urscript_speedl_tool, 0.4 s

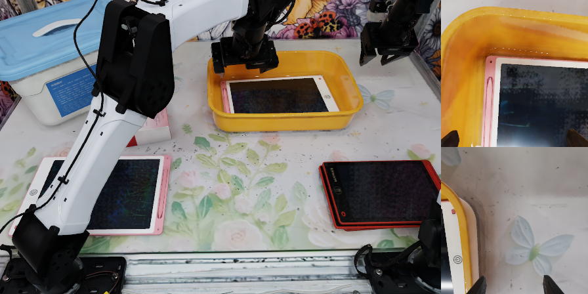R 362 439 667, -1 95 32, 100 0 2, 50. L 46 447 641, -5 91 41, 99 -1 14, 92. Camera 547, -1 75 67, 100 1 0

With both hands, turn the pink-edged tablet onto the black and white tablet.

speedl(in_tool([-0.003, -0.002, 0.013, 0.00, 0.00, 0.00]), a=5) # right
rq_move(117) # right
speedl(in_tool([-0.036, -0.002, 0.074, 0.00, -0.01, 0.01]), a=5) # left
rq_move(0) # left
